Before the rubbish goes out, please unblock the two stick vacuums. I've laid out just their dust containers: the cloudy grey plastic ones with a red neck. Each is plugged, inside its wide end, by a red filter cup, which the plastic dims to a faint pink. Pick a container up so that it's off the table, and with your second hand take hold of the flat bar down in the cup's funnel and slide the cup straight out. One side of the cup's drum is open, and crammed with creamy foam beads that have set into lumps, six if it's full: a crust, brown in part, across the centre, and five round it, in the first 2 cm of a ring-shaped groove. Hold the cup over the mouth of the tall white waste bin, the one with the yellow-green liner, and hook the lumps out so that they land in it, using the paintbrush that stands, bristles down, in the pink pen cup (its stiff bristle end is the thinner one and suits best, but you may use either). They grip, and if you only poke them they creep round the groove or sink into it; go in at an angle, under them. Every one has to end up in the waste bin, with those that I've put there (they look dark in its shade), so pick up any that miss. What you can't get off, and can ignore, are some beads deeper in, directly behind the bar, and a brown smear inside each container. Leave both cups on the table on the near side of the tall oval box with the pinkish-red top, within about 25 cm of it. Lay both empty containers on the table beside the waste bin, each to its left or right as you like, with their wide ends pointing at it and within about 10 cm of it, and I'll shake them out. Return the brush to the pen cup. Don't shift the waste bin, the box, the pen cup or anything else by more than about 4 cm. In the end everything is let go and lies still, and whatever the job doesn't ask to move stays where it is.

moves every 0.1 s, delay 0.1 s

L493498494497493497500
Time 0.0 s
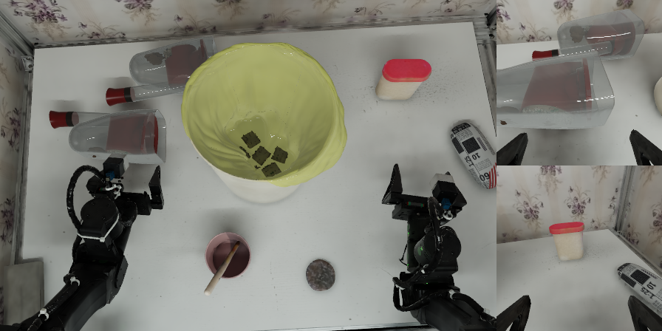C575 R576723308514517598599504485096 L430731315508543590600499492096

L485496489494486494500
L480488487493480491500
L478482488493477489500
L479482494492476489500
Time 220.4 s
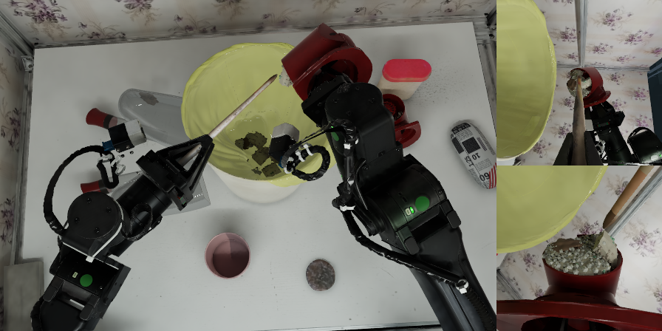C575 R521653328487547587437428529019 L477657304570507571500400509009

R501512506497503497490 L500509501
R500512506497503498490 L501509501
R500511505497502498490 L501507500
R500508503 L500503500
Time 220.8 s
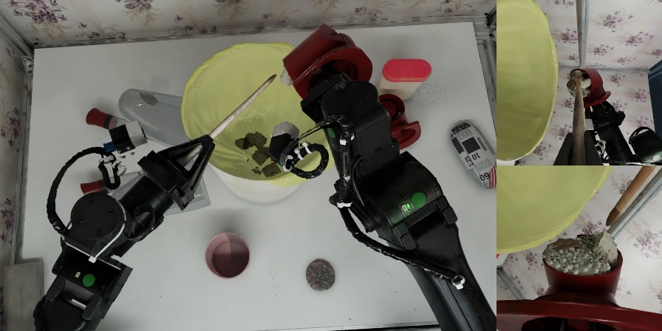C575 R521655329490549587436430532019 L477659304569507572501400509009

R501502500
R501498499
R500497499
R500497499
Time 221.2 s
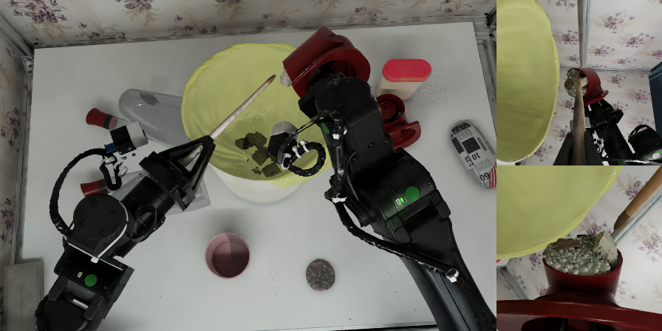C575 R521657329491550586436431533019 L477659305568507573501400509009

R500497499
R500497499
R500497499
R500497499
R500498499
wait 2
R497499498
R494499497500499500490
R490499495501498500490 L500498500
R489499495501497500490 L500497500501500499492
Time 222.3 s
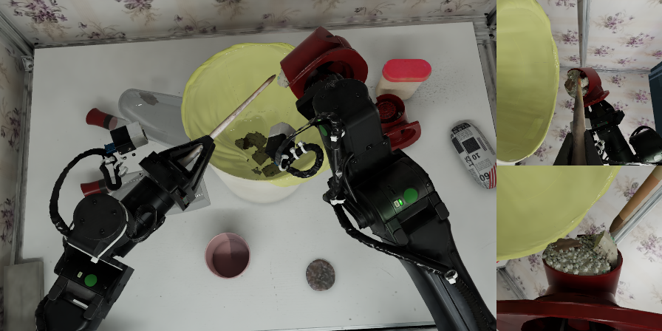C575 R520656329490550586435431532019 L477659305568507573501400509009

R489499495 L500496500
R490499495500497500490 L500495500502500499492
R489499495 L499495500
R488499494500497500490 L499494500502500499492
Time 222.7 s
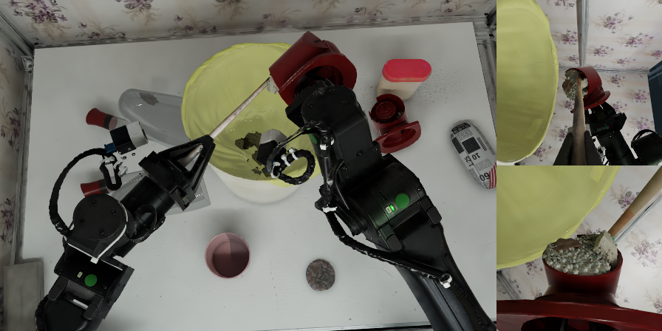C575 R516656327487550586434431530019 L477659305568506573500400509009

R486500493500496500490 L499495501
R484501492500496500490 L499496501502499499492
R484501492500496500490 L499497501
R483501492500495500490 L499498501501498500492
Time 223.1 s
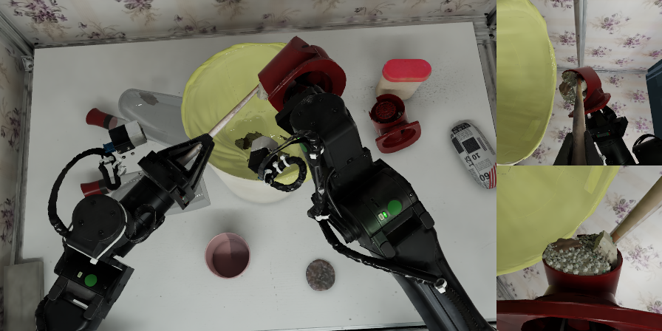C575 R511656324484550585433431528019 L477658305567505574499400507009

R486501493500496500490 L499499501
R487501494500496500490 L499501501
R491501496 L498502501499499501492
R494501498 L499504500498499501492
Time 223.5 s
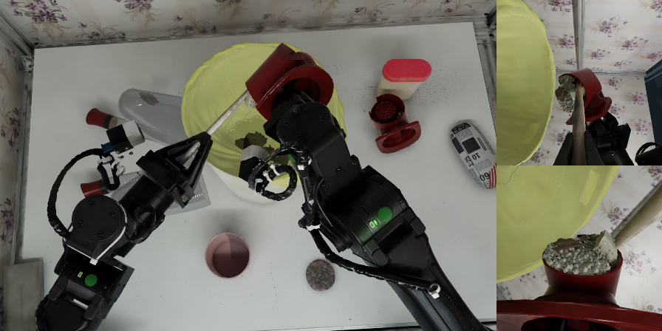C575 R507656322481550585432431525019 L476658306566505575499400507009

R497501499 L500505500
L500507499497500502492
R499501500 L499508499496500502492
R500501501 L500509499496500502492
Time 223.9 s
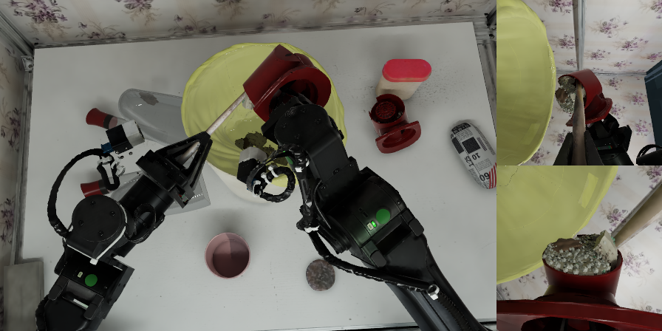C575 R507656322481550585432431525019 L476658306566505575499400507009

R501501501 L500508499496500502492
R502501501 L500508498496501502492
R502501502500500500490 L500508499496501502492
R503500502 L501508498496501502492
